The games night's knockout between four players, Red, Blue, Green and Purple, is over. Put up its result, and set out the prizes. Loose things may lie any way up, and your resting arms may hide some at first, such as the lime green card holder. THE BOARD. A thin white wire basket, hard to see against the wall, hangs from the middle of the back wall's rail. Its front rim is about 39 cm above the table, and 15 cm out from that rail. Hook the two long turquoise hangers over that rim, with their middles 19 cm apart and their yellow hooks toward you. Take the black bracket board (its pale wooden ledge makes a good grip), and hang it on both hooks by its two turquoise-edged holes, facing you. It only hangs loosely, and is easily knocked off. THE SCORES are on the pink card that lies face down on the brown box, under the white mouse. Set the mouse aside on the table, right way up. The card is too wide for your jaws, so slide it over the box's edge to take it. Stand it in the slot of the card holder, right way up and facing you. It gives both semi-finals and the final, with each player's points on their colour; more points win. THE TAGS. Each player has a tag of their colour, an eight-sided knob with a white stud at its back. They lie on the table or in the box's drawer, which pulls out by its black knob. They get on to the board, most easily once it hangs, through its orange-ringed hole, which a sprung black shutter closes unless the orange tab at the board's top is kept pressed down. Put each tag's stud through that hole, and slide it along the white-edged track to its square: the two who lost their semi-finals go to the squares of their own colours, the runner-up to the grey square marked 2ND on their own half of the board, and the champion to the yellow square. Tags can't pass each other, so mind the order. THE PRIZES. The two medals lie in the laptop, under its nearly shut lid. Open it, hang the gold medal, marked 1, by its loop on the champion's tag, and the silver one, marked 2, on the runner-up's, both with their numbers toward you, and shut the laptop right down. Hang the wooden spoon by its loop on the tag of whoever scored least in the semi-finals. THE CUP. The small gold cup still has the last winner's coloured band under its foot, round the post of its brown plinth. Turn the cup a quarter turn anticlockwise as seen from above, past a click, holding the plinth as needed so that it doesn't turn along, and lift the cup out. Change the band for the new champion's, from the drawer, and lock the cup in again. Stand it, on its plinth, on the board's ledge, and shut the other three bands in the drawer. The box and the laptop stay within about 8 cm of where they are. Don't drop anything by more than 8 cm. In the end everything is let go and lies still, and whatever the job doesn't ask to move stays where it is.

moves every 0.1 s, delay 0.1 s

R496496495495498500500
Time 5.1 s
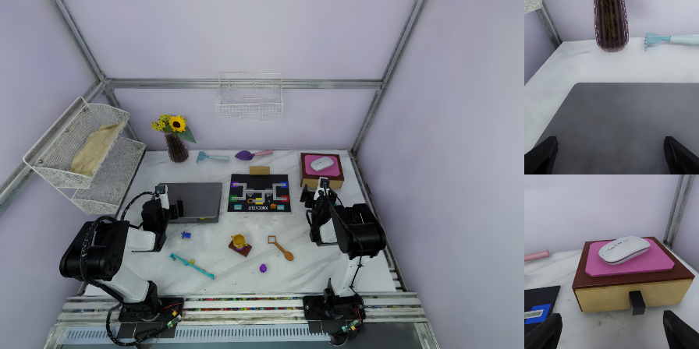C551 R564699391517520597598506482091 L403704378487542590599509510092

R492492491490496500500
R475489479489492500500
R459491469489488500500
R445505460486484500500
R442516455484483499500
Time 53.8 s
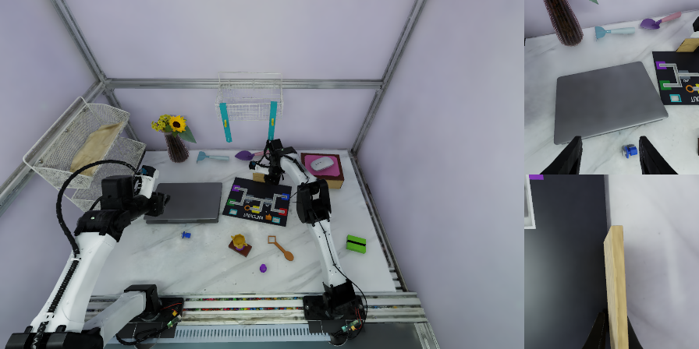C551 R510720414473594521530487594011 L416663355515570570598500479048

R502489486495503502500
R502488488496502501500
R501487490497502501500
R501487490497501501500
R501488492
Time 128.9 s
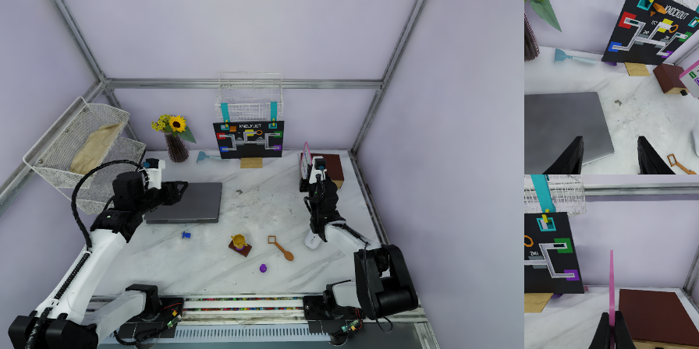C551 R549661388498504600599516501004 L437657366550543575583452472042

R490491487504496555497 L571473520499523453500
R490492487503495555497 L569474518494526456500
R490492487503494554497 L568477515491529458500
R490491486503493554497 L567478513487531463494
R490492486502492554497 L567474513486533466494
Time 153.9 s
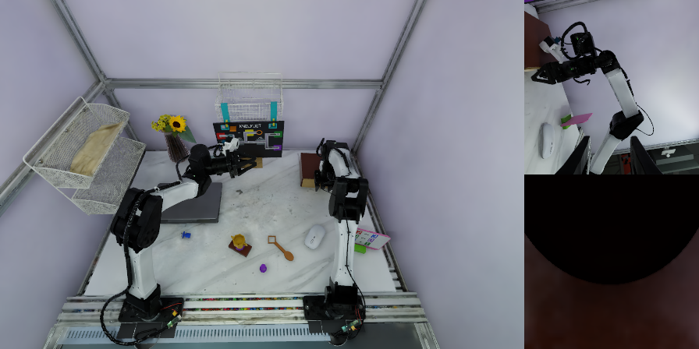C551 R575716397505600495599495490049 L496653386599494510496402480032

R500490502503500500500
R500494501
hold
hold
hold
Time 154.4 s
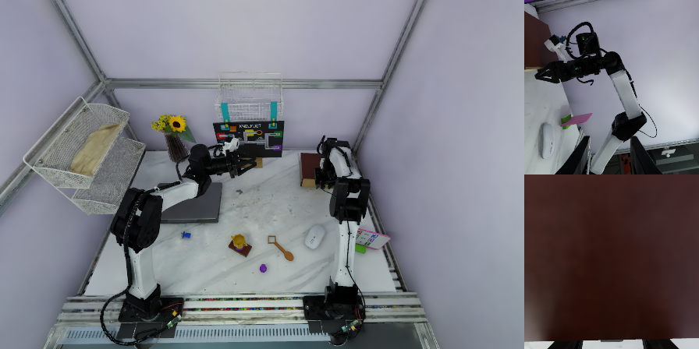C551 R575713398505600498599495490049 L496653386599494510496402480032

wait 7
R500501500500500500460
R500501500500500500460
R500501499500500500470
R500501499500500500483
R500501499499500500483
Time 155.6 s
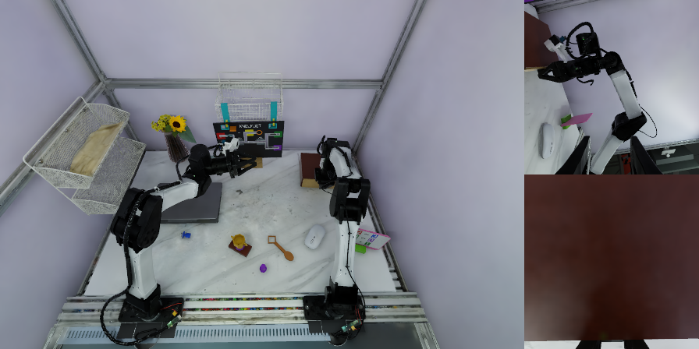C551 R574713398505600498599495490018 L496653386599494510496402480032

R500501500500500500483
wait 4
R500501487
R499501474502500500490
R498502463
R498501461503500500490
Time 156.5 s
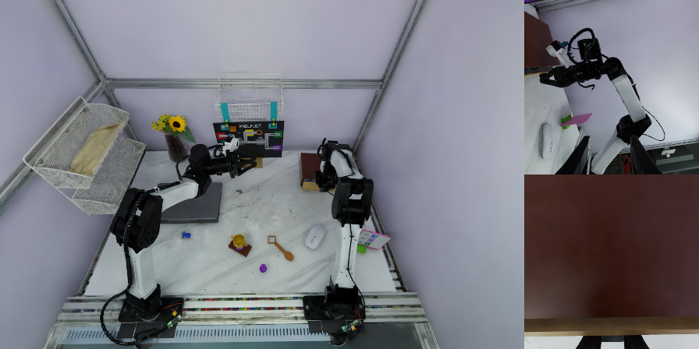C551 R574713389505600498599495490018 L496653386599494510496402480032

R498501463
R498501467
R499501476
R499500482502500500490
R499500486
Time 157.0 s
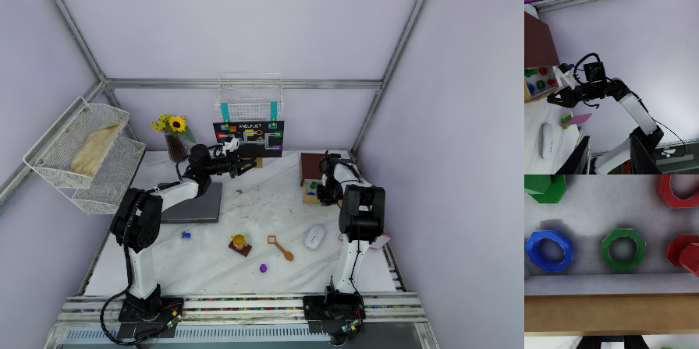C551 R573713374505600498599495490018 L496653386599494510496402480032

R499500488501500500490
R499500490
R499500492
R499500493500500500490
R499500493
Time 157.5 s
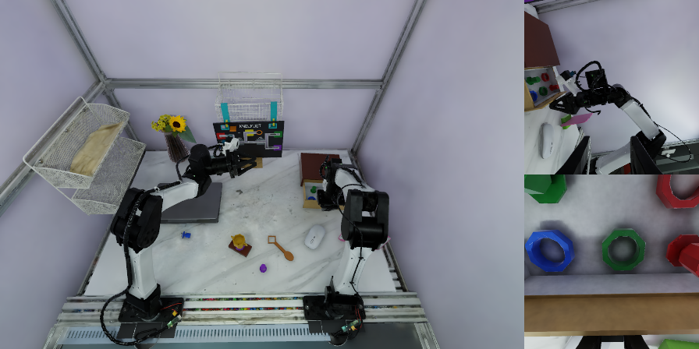C551 R573713368505600499599495490018 L496653386599494510496402480032

R499500493
R499500491
R499500493
R499499493
R500498493
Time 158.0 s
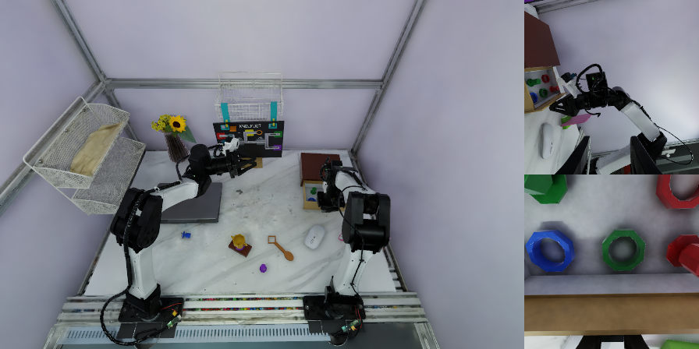C551 R573713368505600500599495490018 L496653386599494510496402480032

R500498493
R500499493497500500490
R500499493497500500490
R500499493497500500490
R500499493497500500490
R500499493497500500490
R500499493497500500490
R500499493497500500525
R500499493497500500525
R500500494497500500520
R500500504
R500500509504500500500
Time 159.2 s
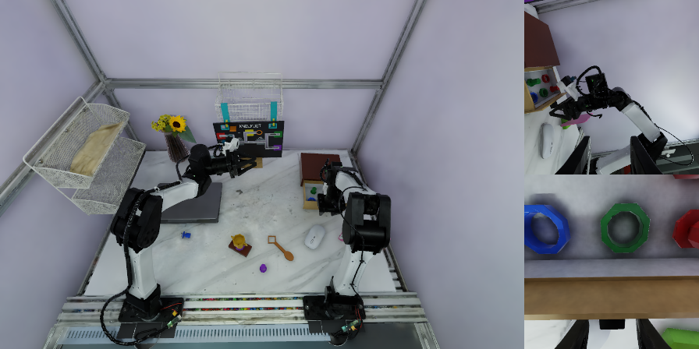C551 R572713363504600494599495490042 L496653386599494510496402480032

R500500510504500500500
R501500510504500500500
R500500509503500500500
R500500507
R500500505
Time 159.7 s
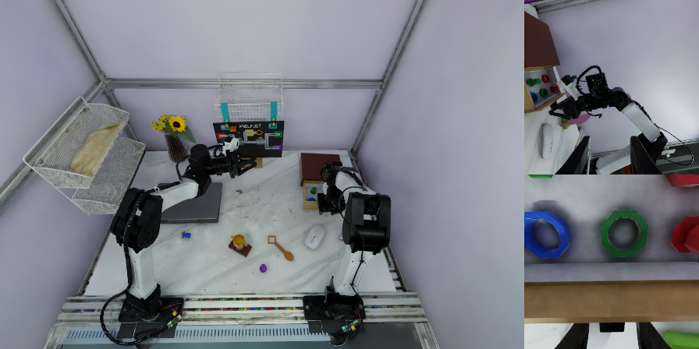C551 R572713365505600497599495490042 L496653386599494510496402480032

R500500504
R500500503
R500500502
hold
hold
